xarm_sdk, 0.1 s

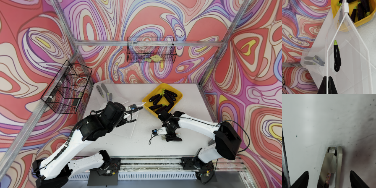R 162 -115 65, -7 8 -99, 99 12 -6, 68. L 213 173 325, 77 -21 -60, -62 -47 -63, 1. Camera -137 73 892, 64 -1 -77, -1 -100 0
right.set_servo_cartesian([162.3, -115.3, 65.2, -176.8, -4.9, 96.8])
right.set_gripper_position(638)
left.set_servo_cartesian([212.6, 172.6, 325.5, -133.9, -29.5, -79.7])
left.set_gripper_position(11)

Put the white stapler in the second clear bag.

right.set_servo_cartesian([169.8, -107.9, 63.8, -179.7, 15.6, 91.3])
right.set_gripper_position(618)
left.set_servo_cartesian([212.6, 172.6, 325.6, -133.9, -29.6, -79.7])
left.set_gripper_position(0)
